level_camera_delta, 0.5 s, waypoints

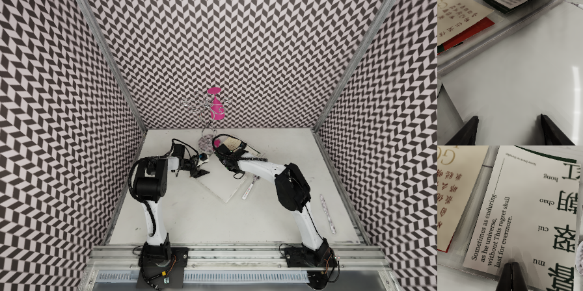R 96 814 528, 25 80 55, 91 0 -42, 0. L -82 854 532, 80 55 22, 21 9 -97, 64. Camera 881, -1 78 63, 100 1 0

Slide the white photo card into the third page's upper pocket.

R501493494500499498500 L497513497497498506501
